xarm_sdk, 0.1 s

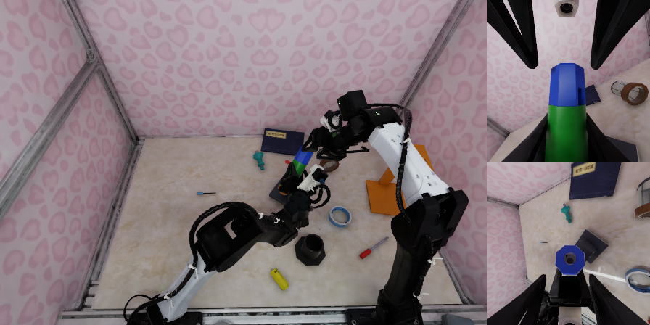R 435 -136 252, 29 50 -81, -3 -84 -54, 61. L 424 -96 182, 99 -10 8, -4 -85 -52, 44. Camera -108 85 871, 63 -1 -78, -1 -100 0
right.set_servo_cartesian([434.7, -135.8, 252.4, -146.5, -13.3, -10.9])
right.set_gripper_position(558)
left.set_servo_cartesian([423.7, -96.3, 181.8, -80.7, -58.2, -103.5])
left.set_gripper_position(399)

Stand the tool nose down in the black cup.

right.set_servo_cartesian([444.7, -130.6, 234.8, -147.7, -13.2, -11.3])
right.set_gripper_position(563)
left.set_gripper_position(0)
